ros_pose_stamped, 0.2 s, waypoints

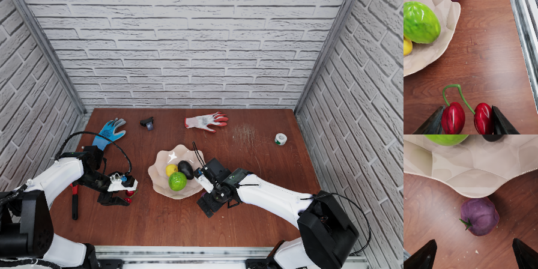R 219 -97 75, 20 23 -95, 70 -72 -3, 85. L 224 211 98, -6 -61 -79, -100 9 0, 53. Camera -118 -48 870, 63 -1 -77, -1 -100 1
right_pose: {position: {x: 0.2192, y: -0.0971, z: 0.0753}, orientation: {x: -0.916, y: -0.370, z: -0.138, w: 0.071}}
right_gripper: {position: 0.0855}
left_pose: {position: {x: 0.2242, y: 0.2107, z: 0.0978}, orientation: {x: 0.638, y: -0.700, z: 0.217, w: 0.237}}
left_gripper: {position: 0.0529}

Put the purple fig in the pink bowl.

right_pose: {position: {x: 0.2259, y: -0.1008, z: 0.0790}, orientation: {x: -0.920, y: -0.356, z: -0.152, w: 0.060}}
right_gripper: {position: 0.0858}
left_pose: {position: {x: 0.2241, y: 0.2107, z: 0.0978}, orientation: {x: 0.638, y: -0.700, z: 0.217, w: 0.238}}
left_gripper: {position: 0.0332}
